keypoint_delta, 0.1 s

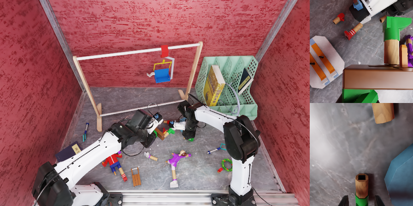R 204 848 453, 1 100 0, 27 0 96, 28. L -1 703 373, 44 81 39, 69 -2 -73, 24. Camera 890, 1 77 63, 100 -2 0

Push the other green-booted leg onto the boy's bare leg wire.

R501512500501501504500501495 L500500500484501517516500483
